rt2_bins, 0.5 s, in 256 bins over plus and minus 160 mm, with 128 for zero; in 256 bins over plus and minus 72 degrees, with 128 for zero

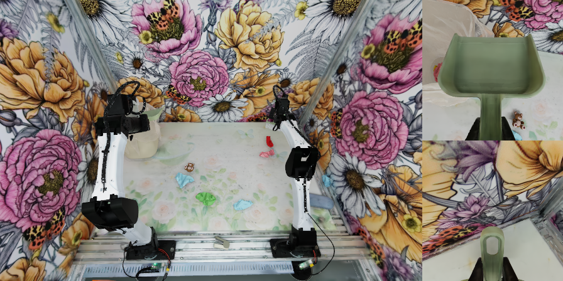R 682 -363 162, 78 -33 -52, -39 -92 1, 18. L 422 334 338, 72 -7 -69, 6 -98 17, 19. Camera -125 56 884, 64 -1 -77, -1 -100 0

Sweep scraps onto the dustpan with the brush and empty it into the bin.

0 129 128 128 128 128 128 255 114 23 97 136 126 107 255
